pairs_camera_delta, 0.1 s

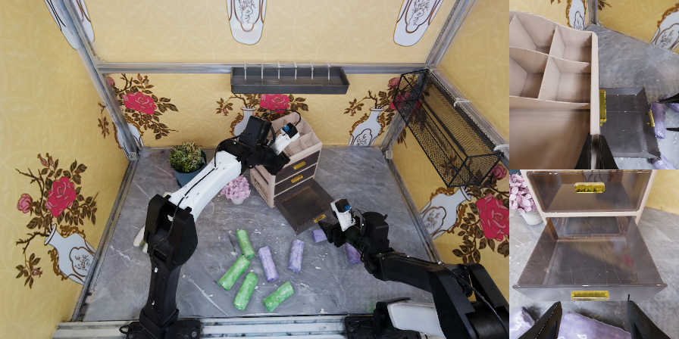R 249 169 898, -47 -30 83, 85 -41 33, 61. L 100 -31 854, 67 8 74, 53 65 -55, 8. Camera 885, 1 -65 -76

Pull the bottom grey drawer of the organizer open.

R: position x=+7 y=+21 z=+0 rotation rx=-7.6 ry=+2.9 rz=+0.8 grip=+1 | L: position x=-4 y=+3 z=+1 rotation rx=-0.5 ry=-0.9 rz=+0.7 grip=-8
